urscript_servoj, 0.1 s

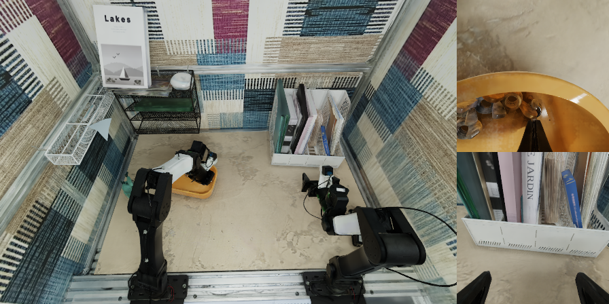R joints -3 87 15 61 -1 -2, 377 -316 110, 97 -2 -22, -1 -100 3, 89. L joints -16 118 84 -42 12 14, 412 148 24, 15 -27 -95, -52 -84 15, 3. Camera -106 52 891, 62 0 -78, -2 -100 -1
servoj([-0.0472, 1.5253, 0.2615, 1.0621, -0.0258, -0.0351]) # right
rq_move(0) # right
servoj([-0.2796, 2.0643, 1.4669, -0.7305, 0.2104, 0.2359]) # left
rq_move(246) # left

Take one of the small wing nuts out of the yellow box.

servoj([-0.2752, 1.9780, 1.5321, -0.9121, 0.1872, 0.2725]) # left
rq_move(255) # left
